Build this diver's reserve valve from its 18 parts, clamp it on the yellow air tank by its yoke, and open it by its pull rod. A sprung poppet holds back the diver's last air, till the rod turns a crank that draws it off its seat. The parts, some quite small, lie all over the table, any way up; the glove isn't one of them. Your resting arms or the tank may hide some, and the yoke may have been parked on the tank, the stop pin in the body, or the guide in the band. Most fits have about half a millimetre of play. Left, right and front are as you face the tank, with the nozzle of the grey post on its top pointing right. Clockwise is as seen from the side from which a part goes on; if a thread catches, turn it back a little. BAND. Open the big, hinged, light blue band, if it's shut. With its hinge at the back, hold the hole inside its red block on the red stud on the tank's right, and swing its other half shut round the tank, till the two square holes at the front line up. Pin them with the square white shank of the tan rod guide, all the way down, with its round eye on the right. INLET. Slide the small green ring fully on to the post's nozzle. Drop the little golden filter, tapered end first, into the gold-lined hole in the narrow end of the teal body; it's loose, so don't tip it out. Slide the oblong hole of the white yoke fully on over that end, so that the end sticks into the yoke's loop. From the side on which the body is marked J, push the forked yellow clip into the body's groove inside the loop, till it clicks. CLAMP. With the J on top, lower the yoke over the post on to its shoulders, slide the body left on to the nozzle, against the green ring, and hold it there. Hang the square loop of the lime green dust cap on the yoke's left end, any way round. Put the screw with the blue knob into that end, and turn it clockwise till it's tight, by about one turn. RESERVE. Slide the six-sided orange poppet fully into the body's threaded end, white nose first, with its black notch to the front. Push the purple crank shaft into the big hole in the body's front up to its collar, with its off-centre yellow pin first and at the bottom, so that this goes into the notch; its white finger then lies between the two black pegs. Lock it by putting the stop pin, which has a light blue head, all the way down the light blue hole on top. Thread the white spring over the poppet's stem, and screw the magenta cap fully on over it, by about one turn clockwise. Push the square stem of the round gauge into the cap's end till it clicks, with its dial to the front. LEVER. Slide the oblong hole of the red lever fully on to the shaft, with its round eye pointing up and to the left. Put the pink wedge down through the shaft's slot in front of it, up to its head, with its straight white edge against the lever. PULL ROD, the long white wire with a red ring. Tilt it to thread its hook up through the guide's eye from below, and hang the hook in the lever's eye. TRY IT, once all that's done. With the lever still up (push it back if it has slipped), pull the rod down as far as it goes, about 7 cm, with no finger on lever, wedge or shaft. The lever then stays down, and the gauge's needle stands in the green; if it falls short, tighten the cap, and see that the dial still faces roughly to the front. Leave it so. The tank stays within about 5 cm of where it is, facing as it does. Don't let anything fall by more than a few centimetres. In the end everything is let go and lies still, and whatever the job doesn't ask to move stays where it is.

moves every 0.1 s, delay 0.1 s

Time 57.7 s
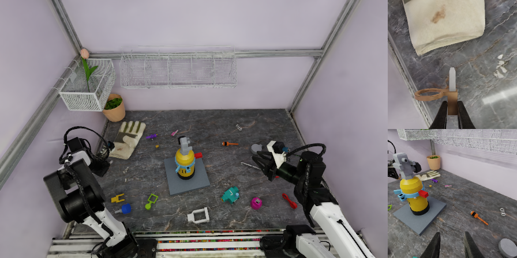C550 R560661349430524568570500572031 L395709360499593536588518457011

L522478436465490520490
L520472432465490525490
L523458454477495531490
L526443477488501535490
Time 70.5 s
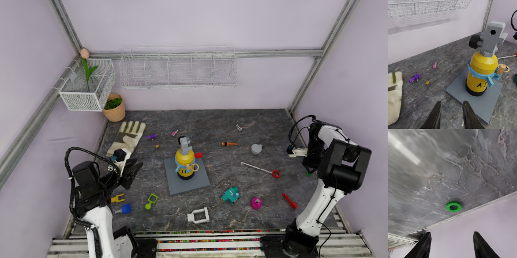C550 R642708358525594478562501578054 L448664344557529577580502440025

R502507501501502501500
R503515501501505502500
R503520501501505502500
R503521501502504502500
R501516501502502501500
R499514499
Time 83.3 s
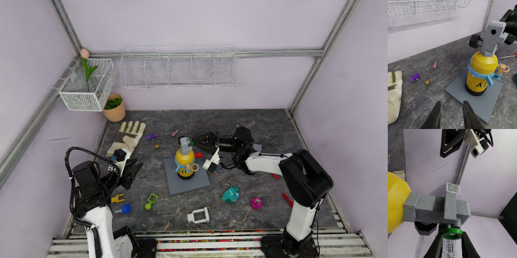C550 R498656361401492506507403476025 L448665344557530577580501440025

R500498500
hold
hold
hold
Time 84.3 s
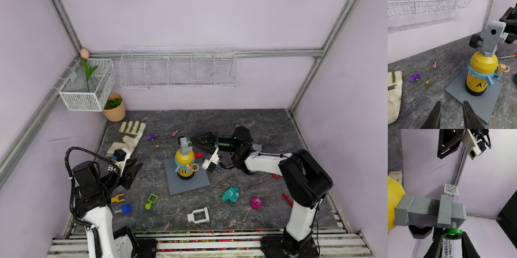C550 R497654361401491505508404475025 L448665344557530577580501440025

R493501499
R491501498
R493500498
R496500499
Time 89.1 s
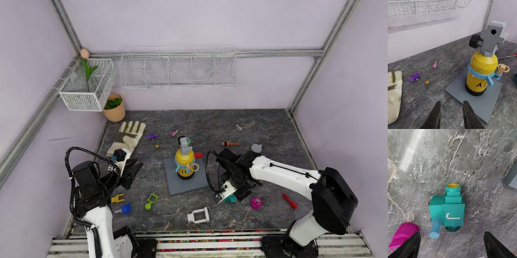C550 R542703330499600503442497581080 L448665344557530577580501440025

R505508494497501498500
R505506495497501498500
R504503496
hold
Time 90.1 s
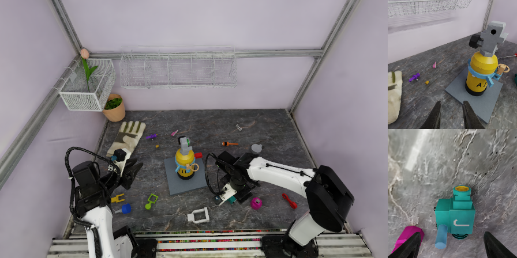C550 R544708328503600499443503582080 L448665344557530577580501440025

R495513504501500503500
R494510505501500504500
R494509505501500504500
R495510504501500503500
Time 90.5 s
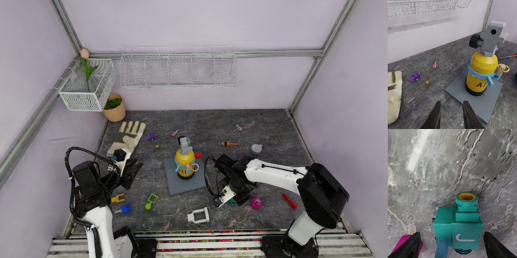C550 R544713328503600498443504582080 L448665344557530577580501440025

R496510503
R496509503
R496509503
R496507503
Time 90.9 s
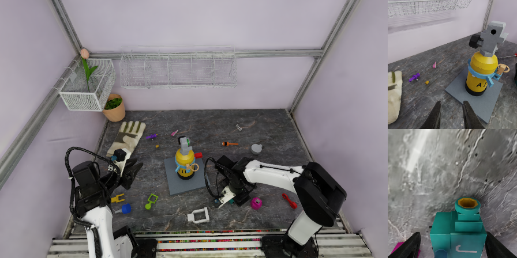C550 R544716328503600498443504582080 L448665344557530577580501440025

R496504503
R496502503
R496501503
R497501503
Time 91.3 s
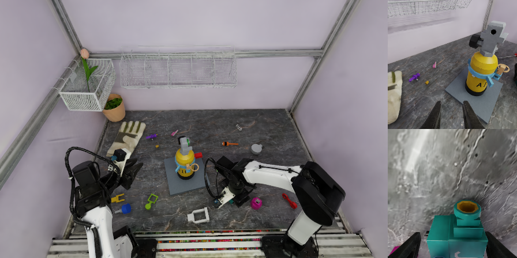C550 R544717328502600498443503582080 L448665344557530577580501440025

R497501502
R498500502
hold
hold
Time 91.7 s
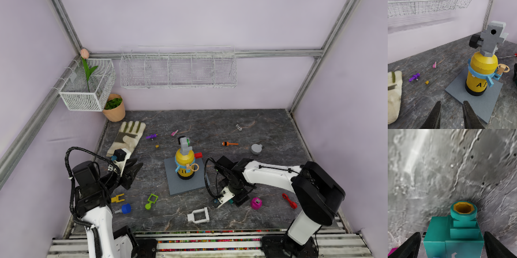C550 R543717328501600499443502582080 L448665344557530577580501440025

hold
hold
hold
R500500500500500500460
R500500500500500500460
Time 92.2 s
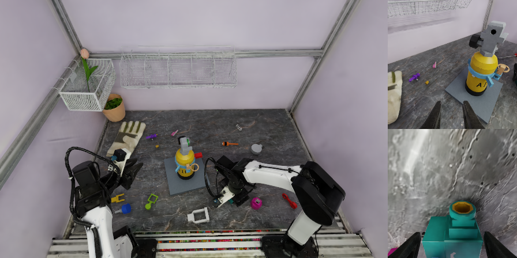C550 R543717328501600499443502582071 L448665344557530577580501440025

R500500500500500500460
R500500500500500500460
R500500499500500500460
R500500499500500500460
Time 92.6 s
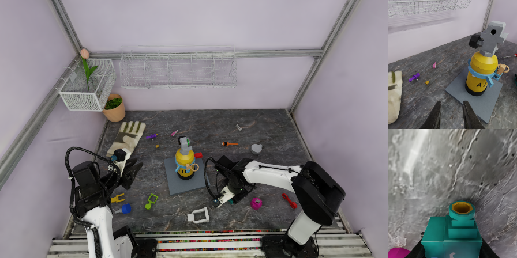C550 R543717328501600499443501582053 L448665344557530577580501440025

R501490499
R502479498499500499490
R501472498
R499467501501500500490
R497472503502500502490
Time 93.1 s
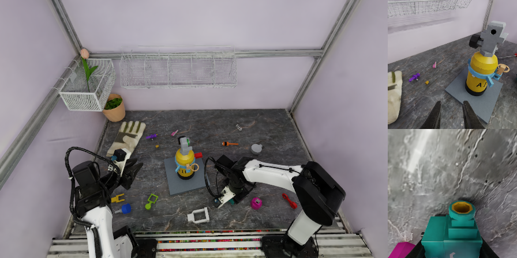C550 R544715328503600496443504582053 L448665344557530577580501440025

R498479502
R499486501
R498488502
R497488503502500502490
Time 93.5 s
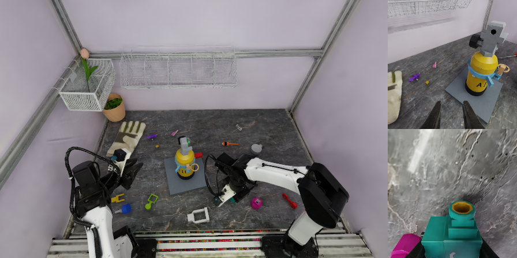C550 R544712327503600496443505582053 L448665344557530577580501440025

R497488503503500502490
R497489503503500502490
R497492503
R499496502
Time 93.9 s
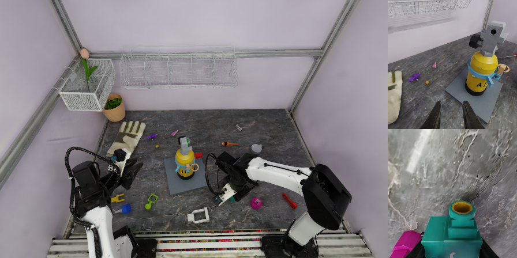C550 R543709328501600498443502582053 L448665344557530577580501440025

hold
hold
hold
R505496505501504497490
R510490510502507495490
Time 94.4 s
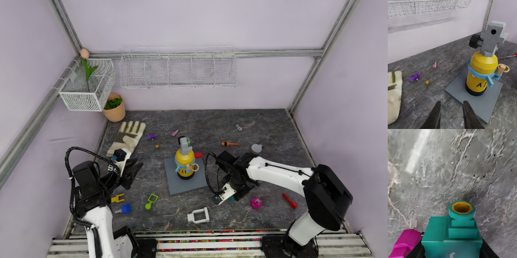C550 R543708328501600498443502582053 L448665344557530577580501440025

R513494528505517495490
R517501543507527496490
R520511542504537496490
R519517535500543497490
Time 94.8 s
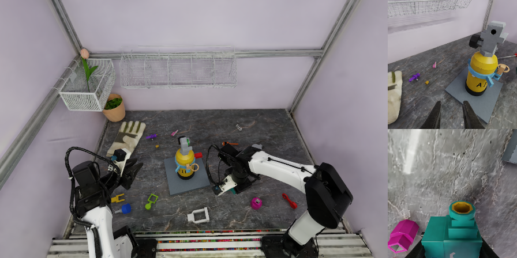C550 R547705337504600503459499591053 L448665344557530577580501440025

R506512527499542501490
R495506524500540505490
R489507516499533506490
R488513507497527506490
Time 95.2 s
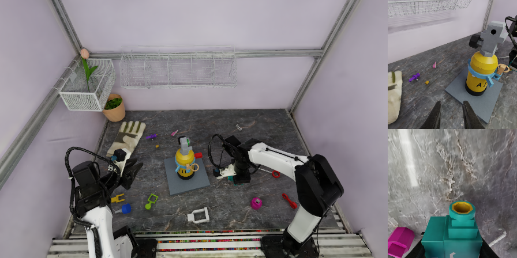C550 R550707346505600501498499600053 L448665344557530577580501440025

R491521501496519504490
R493525500497512503490
R495520500498507502490
R497517499498504502490
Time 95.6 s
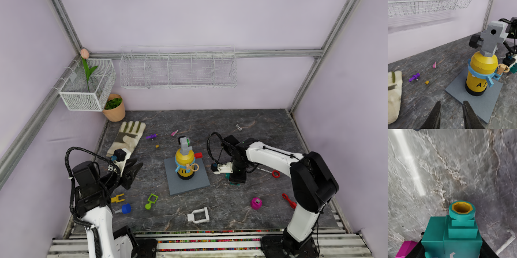C550 R548710347502600499516501599053 L448665344557530577580501440025

R498513499498503501490
R499512498498502501490
R500512497498502500490
R500512497497501500490
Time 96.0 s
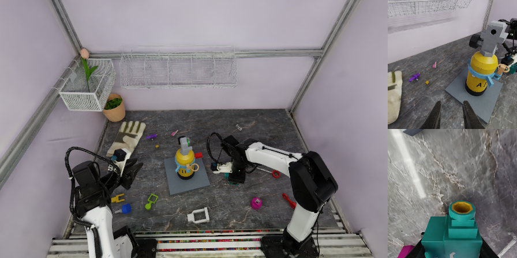C550 R548711347501600500518500598053 L448665344557530577580501440025

R500510498
R500506499
R500502499
hold
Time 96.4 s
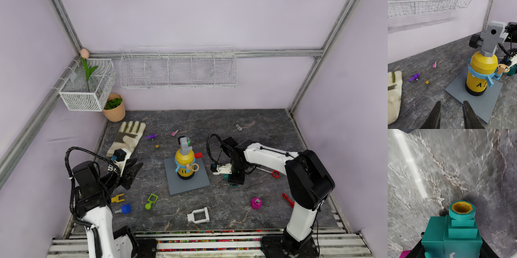C550 R548714347500600497519502598053 L448665344557530577580501440025

hold
R500503500
R500505500
R500506500
R499507500
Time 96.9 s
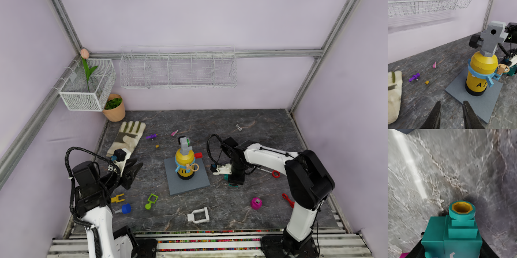C550 R548715346500600498519502598053 L448665344557530577580501440025

R498508499
R498507499
R499505499
R499503500
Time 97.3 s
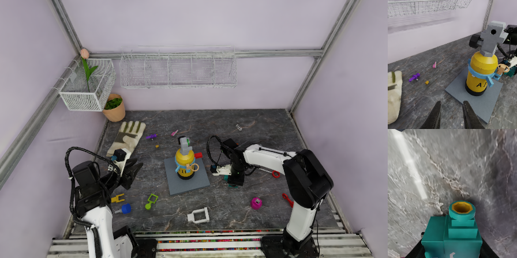C550 R548716346500600498519502598053 L448665344557530577580501440025

hold
hold
hold
hold
hold
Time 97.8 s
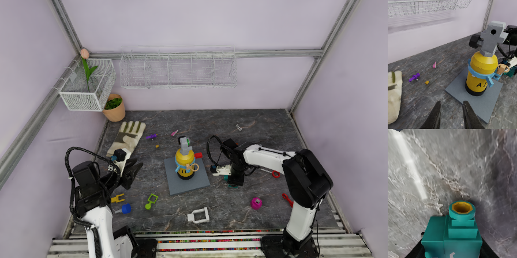C550 R548717346500600498519502598053 L448665344557530577580501440025

hold
hold
R500500500500500500517
R500500500500500500517
R500500500500499500515
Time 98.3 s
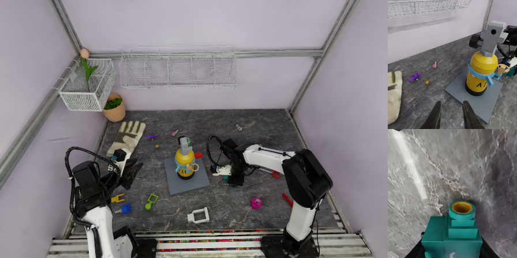C550 R548717346500600498519502598061 L448665344557530577580501440025

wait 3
R502485499
R503470498498500500500
R502464496497500503500
R498460496497500508500
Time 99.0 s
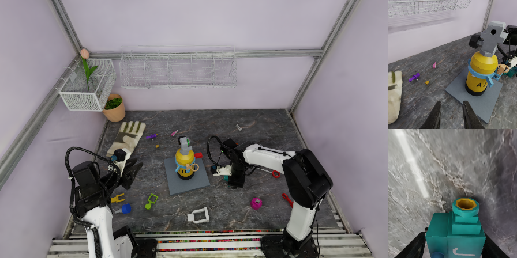C550 R548715346501600495519505598068 L448665344557530577580501440025

R491468495498500516500
R486476497497500522500
R485482496497499526492
R486485493496498527492
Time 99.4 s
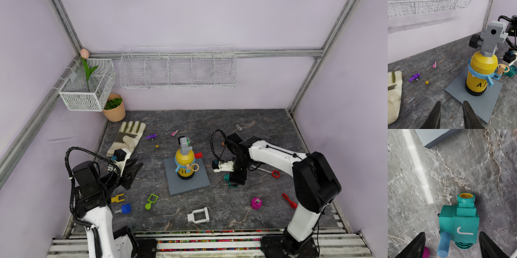C550 R546708345487599492520511597067 L448665344557530577580501440025

R488484492497497528495
R487481495499497529500
R490479498501496530500
R493477500503496531500
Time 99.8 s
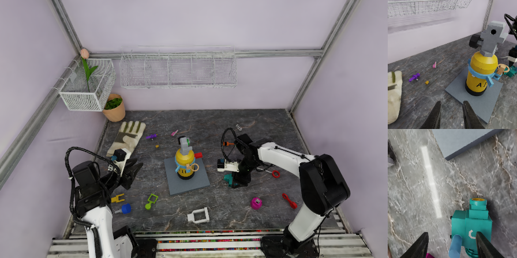C550 R545707341465592485517522596061 L448665344557530577580501440025

R499476503506496533500
R504476504509496534500
R516478510515497535500
R526481515521498535500
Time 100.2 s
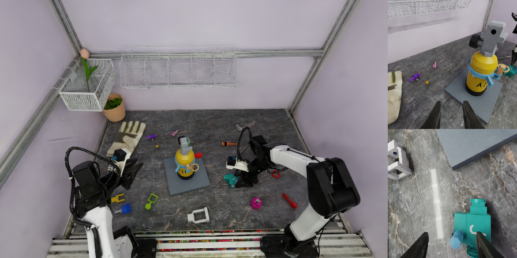C550 R548705341440579486512525596061 L448665344557530577580501440025

R536488517526503532500
R540494517529507529500
R521503509524506522500
R502508506519503516500
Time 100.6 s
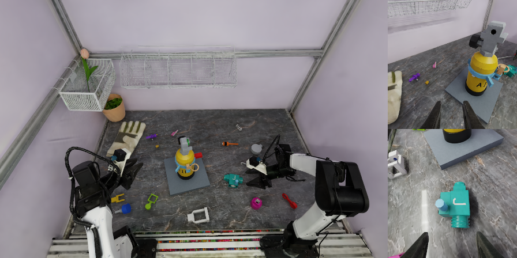C550 R562706345420560506517512598061 L448665344557530577580501440025

R490504505513499510500
R492498508510498506500
R496492510508499504500
R497492506504500504500
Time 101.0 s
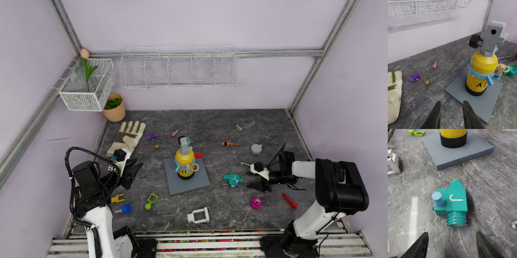C550 R562710345416552514518503598061 L448665344557530577580501440025

R497493504502500503500
R497494502501500503500
R498495501
R498496501
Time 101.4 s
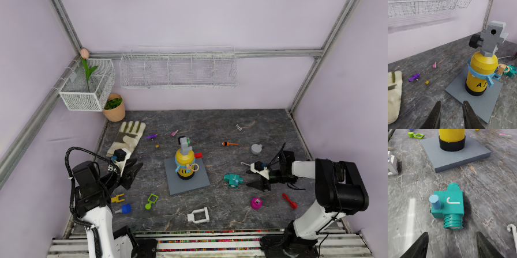C550 R561709346415550515517501598061 L448665344557530577580501440025

R499497501
R500498501
hold
hold
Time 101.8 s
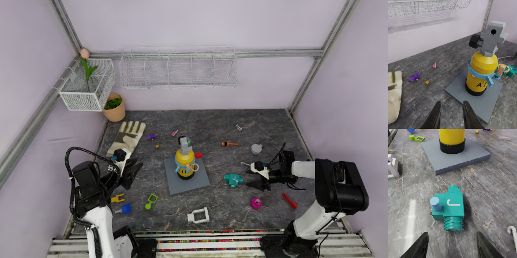C550 R561708346414549515517501598061 L448665344557530577580501440025

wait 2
R496505502502500500500
R492512502503500500500
R492512501
R492515500
R493516502
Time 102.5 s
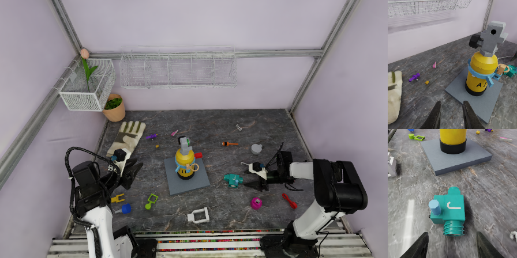C550 R559710346414549515517499599061 L448665344557530577580501440025

R494515500500501500500
R494514499
R495513500
R495513500
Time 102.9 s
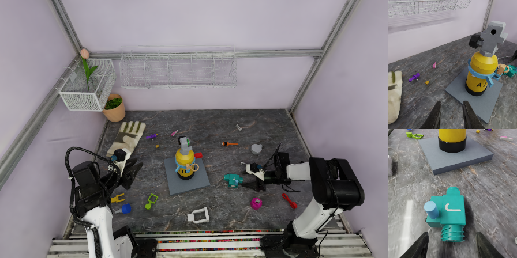C550 R557712347414548516517498599061 L448665344557530577580501440025

R495514499
R496514499
R496514499
R498512499
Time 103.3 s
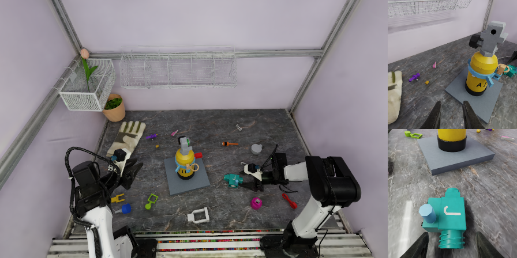C550 R555714348413548516517498599061 L448665344557530577580501440025

R499510498
R500509498
R501509497
R501509496
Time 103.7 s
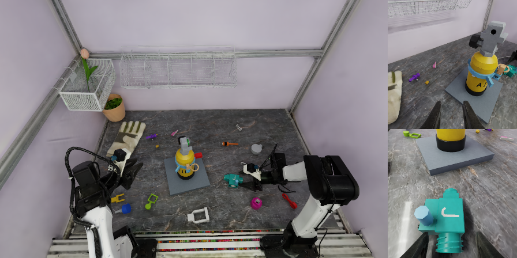C550 R554715348413547516517497598061 L448665344557530577580501440025

R501509495
R501508496
R501506498
R501503500
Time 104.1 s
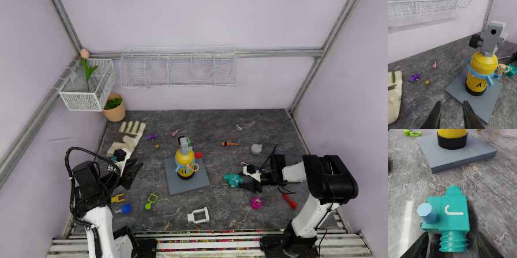C550 R554716347414548516517499598061 L448665344557530577580501440025

hold
hold
hold
hold
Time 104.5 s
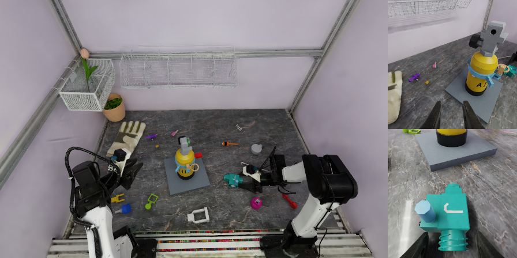C550 R555717347414549516518499598061 L448665344557530577580501440025

hold
R500500500500500500460
R500500500500500500460
R500500500500500500460
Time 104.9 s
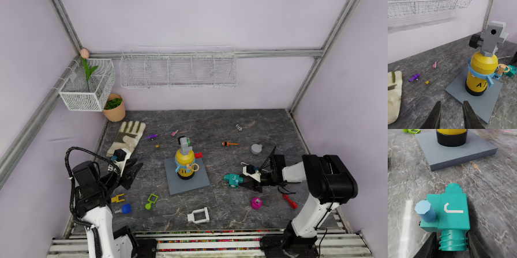C550 R555717347414549516518499598037 L448665344557530577580501440025

R500500500500500501469
R500500500500500501468
R500500500500500501468
R500490500
R500480500499500500490
R500473500
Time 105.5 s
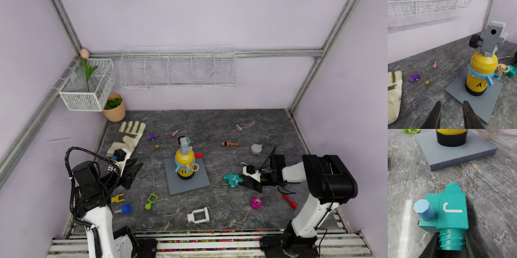C550 R555717347414549516518499598033 L448665344557530577580501440025

R500466503502500501490
R499474505
R499483503
R499490503
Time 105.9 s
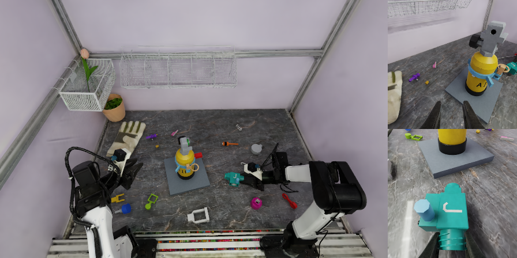C550 R555711346415549516518500598033 L448665344557530577580501440025

R499490504
R499490505
R499489505
R499490506503500501490
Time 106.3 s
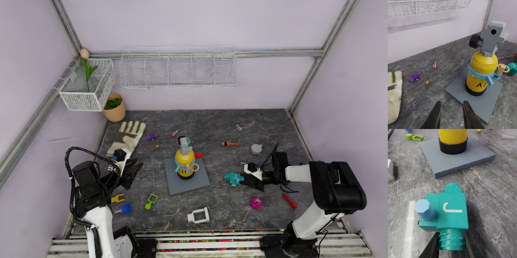C550 R555711346415550515518501598033 L448665344557530577580501440025

R499491505
R499495502
R499498500
hold
